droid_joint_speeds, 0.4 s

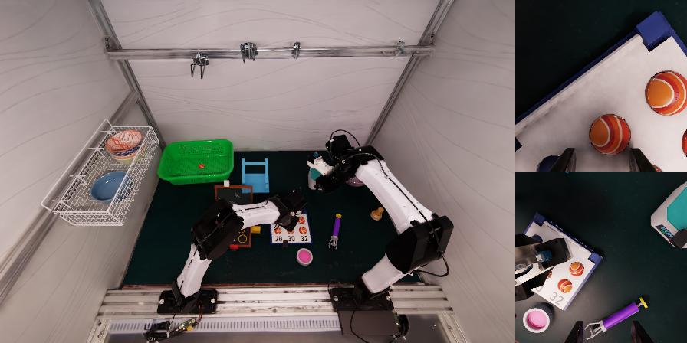R joints 17 93 95 -73 -5 -18, 336 -190 231, 27 17 -95, 58 -82 2, 37. L joints -54 121 83 -30 -8 -16, 297 -70 36, 33 -23 -92, -60 -80 -1, 39. Camera -129 57 874, 65 0 -76, -1 -100 -1

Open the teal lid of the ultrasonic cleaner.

[-0.05, -0.16, -0.59, 0.76, 0.15, 0.33, 0.60, 0.00, -0.07, 0.12, -0.17, -0.01, 0.00, 0.58]
